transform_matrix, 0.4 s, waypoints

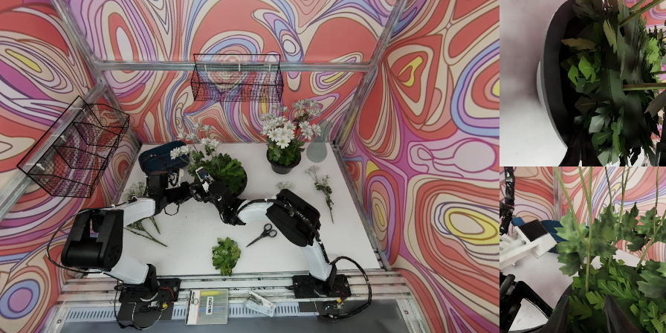R 376 140 152, 81 56 -18, 58 -80 13, 31. L 364 175 90, 55 -64 -54, -5 -67 74, 4. Camera -145 -34 857, 64 -2 -77, -2 -100 1
right matrix: 0.074 0.581 0.811 0.376 0.206 -0.804 0.557 0.140 0.976 0.126 -0.180 0.152; gripper: 0.031
left matrix: 0.835 -0.051 0.548 0.364 0.380 -0.667 -0.641 0.175 0.398 0.744 -0.537 0.090; gripper: 0.004

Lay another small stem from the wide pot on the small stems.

right matrix: 0.061 0.579 0.813 0.376 0.187 -0.807 0.560 0.142 0.981 0.118 -0.157 0.158
left matrix: 0.860 0.025 0.510 0.353 0.387 -0.681 -0.621 0.179 0.332 0.731 -0.596 0.070; gripper: 0.003
